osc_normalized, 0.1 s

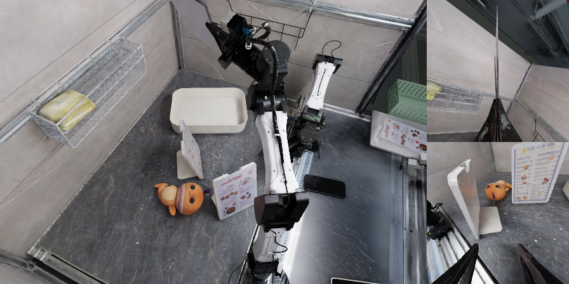R 103 -54 128, 65 65 -41, 63 -75 -19, 64. L 313 -23 635, 91 -19 36, -35 -82 46, 2. Camera 75 510 955, 24 -55 -80, -92 -40 0

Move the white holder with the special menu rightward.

[-0.027, 0.060, 0.059, 0.037, -0.028, 0.044, -0.35, 0.000, 0.000, 0.000, 0.000, 0.000, 0.000, 1.00]
